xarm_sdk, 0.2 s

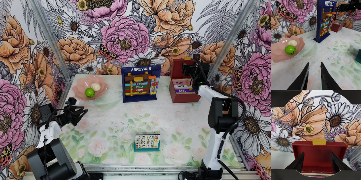R 638 -315 248, 99 7 -13, 8 -100 3, 69. L 316 328 177, 70 -62 -35, -66 -75 0, 26. Camera -140 58 887, 65 -2 -76, -1 -100 2
right.set_servo_cartesian([637.6, -315.2, 247.5, 169.1, -82.4, 15.2])
right.set_gripper_position(643)
left.set_servo_cartesian([316.0, 328.3, 177.1, -179.4, -69.6, -42.1])
left.set_gripper_position(239)

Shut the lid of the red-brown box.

right.set_servo_cartesian([640.5, -317.6, 263.1, 166.9, -85.7, 16.9])
right.set_gripper_position(652)
left.set_servo_cartesian([316.2, 328.3, 177.3, -179.3, -69.6, -42.2])
left.set_gripper_position(244)
